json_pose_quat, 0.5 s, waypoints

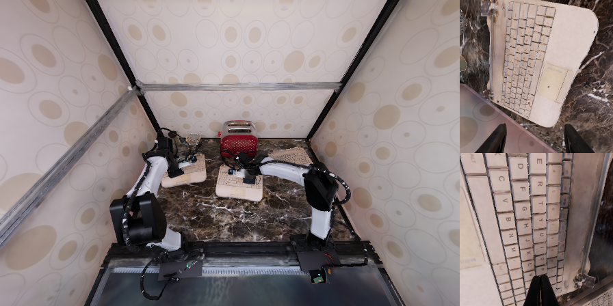R 336 -41 71, 32 -2 -95, 93 -19 32, 0. L 365 347 156, 39 4 -92, -87 -31 -38, 60. Camera -74 93 799, 64 -4 -77, -6 -100 0
{"right": {"position": [0.336, -0.041, 0.071], "rotation": [0.112, 0.763, 0.625, 0.119], "gripper": 0.000}, "left": {"position": [0.365, 0.347, 0.156], "rotation": [0.133, -0.794, 0.574, -0.148], "gripper": 0.060}}

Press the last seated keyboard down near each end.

{"right": {"position": [0.354, 0.053, 0.086], "rotation": [0.079, 0.769, 0.611, 0.172]}, "left": {"rotation": [0.134, -0.794, 0.574, -0.148]}}
